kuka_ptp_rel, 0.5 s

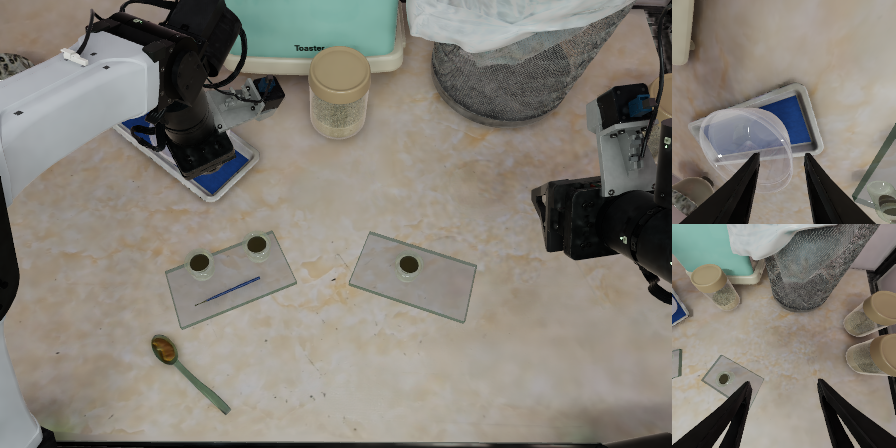R joints 12 55 47 -38 0 0, 282 -255 191, 69 13 -71, 18 -98 0, 71. L joints -20 115 88 -51 -6 39, 401 165 68, 24 4 -97, -84 -49 -23, 45. Camera -2 1 695, 43 -2 -90, 2 -100 3

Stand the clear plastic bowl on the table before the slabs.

R: PTP_REL {A1 0.00, A2 0.00, A3 0.00, A4 -0.05, A5 0.00, A6 0.00}
R: GRIP(71.5)
L: PTP_REL {A1 0.08, A2 0.44, A3 -0.09, A4 0.33, A5 0.14, A6 0.43}
L: GRIP(34.1)
